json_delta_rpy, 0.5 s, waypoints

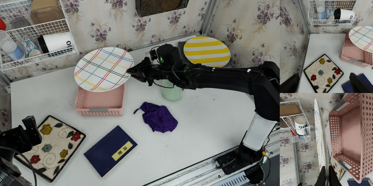R 429 19 202, 59 72 -36, -21 -28 -93, 4. L 257 396 331, 86 0 -51, 0 -100 1, 88. Camera -50 161 779, 53 -20 -83, -36 -93 0

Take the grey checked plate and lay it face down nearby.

{"right": {"position": {"x": -56.7, "y": -58.9, "z": 40.5}, "rotation": {"roll": -13.6, "pitch": -17.5, "yaw": 16.0}, "grip": 0.00}, "left": {"position": {"x": 15.9, "y": -65.3, "z": 2.9}, "rotation": {"roll": 3.8, "pitch": -2.5, "yaw": -23.2}, "grip": 0.87}}
